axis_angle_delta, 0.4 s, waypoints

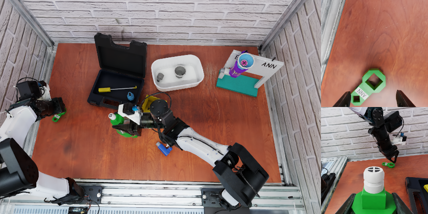R 266 128 212, 3 99 -15, 100 -4 -8, 44. L 362 446 60, 34 12 -93, 33 -94 0, 60. Camera 67 -30 911, 34 0 -94, 2 -100 1

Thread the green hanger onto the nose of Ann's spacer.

right position: -1.4 0.7 -1.5; rotation: -0.04 -0.48 0.87 3.8; gripper: 0.0
left position: -0.3 0.0 -0.2; rotation: -0.15 0.98 0.11 0.8
